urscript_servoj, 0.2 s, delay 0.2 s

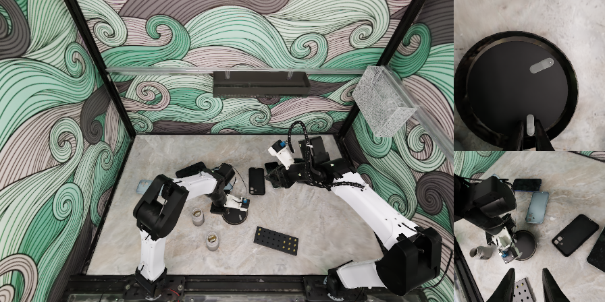R joints 21 81 71 -41 -31 -8, 313 -93 242, 33 66 -67, 70 -65 -29, 29. L joints -34 113 70 -41 14 65, 282 64 22, -4 -25 -97, -98 18 0, 15. Camera -135 62 908, 64 0 -77, 0 -100 0
servoj([0.3613, 1.4208, 1.2347, -0.7113, -0.5333, -0.1415]) # right
rq_move(174) # right
servoj([-0.5896, 1.9702, 1.2224, -0.7226, 0.2405, 1.1421]) # left
rq_move(215) # left

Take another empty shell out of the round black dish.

rq_move(173) # right
servoj([-0.6152, 1.9725, 1.2552, -0.7299, 0.2346, 1.1153]) # left
rq_move(237) # left
